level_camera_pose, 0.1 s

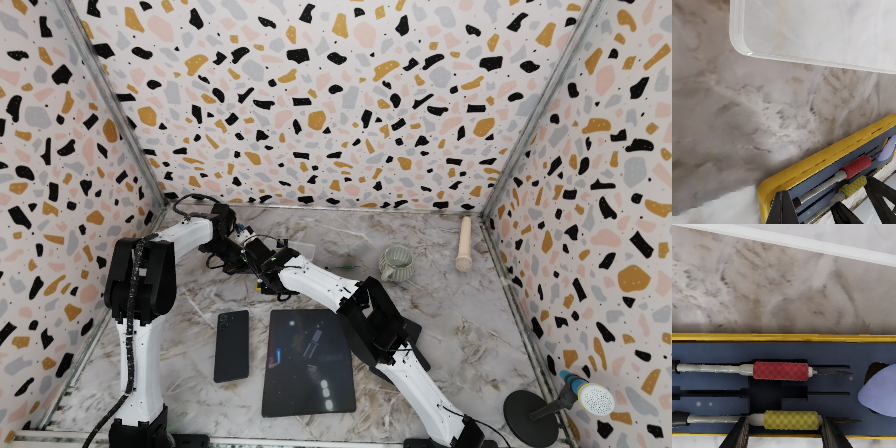R -124 805 500, -3 90 44, 100 1 3, 43. L -206 807 548, 56 83 4, 83 -56 3, 0. Camera 831, 2 74 68, 100 -3 0
R469701375497590544600501503043 L449702387556583504583444503000

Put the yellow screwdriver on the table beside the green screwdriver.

R469702375498590543600500504043 L448704386553585503584447504000
